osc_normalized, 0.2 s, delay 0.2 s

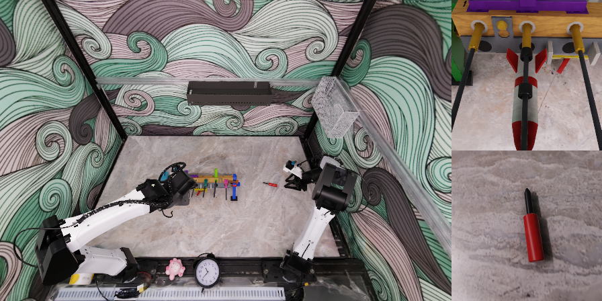R 371 -366 58, 15 68 -72, 92 -36 -15, 36. L 249 126 170, 53 0 -85, 1 -100 1, 37. Camera -134 -53 896, 65 -1 -76, 0 -100 1

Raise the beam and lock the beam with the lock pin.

[-0.002, -0.005, 0.001, 0.005, 0.005, -0.003, 0.20, 0.000, 0.000, 0.000, 0.000, 0.000, 0.000, 0.22]
